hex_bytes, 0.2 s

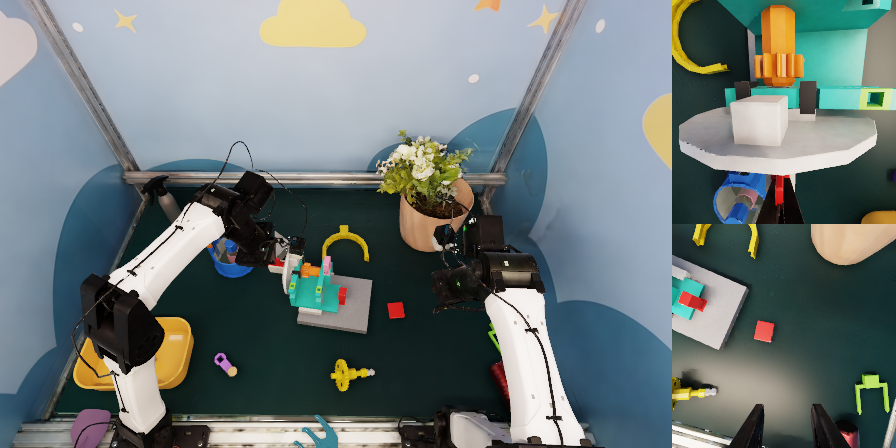R 232 667 373, -10 91 41, 97 -1 26, 36. L -152 712 471, 28 95 11, -16 16 -97, 3. Camera 898, 0 77 63, 100 0 0

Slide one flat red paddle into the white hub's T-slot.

800800800800800800A468397FF810800800800FFF
